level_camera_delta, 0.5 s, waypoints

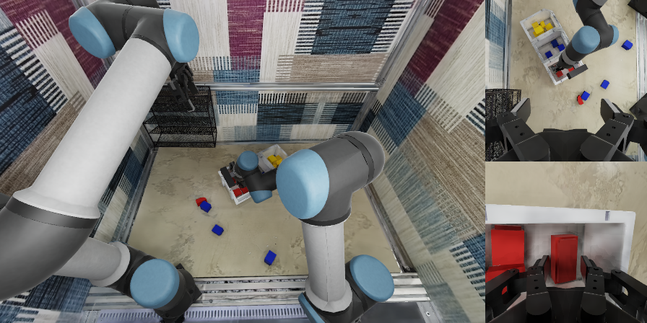R -43 845 579, -21 92 34, -48 -40 78, 40. L -155 364 542, 28 96 0, 2 0 -100, 85. Camera 884, -1 77 63, 100 1 0

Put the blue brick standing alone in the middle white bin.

R478407427486536500501 L500500500
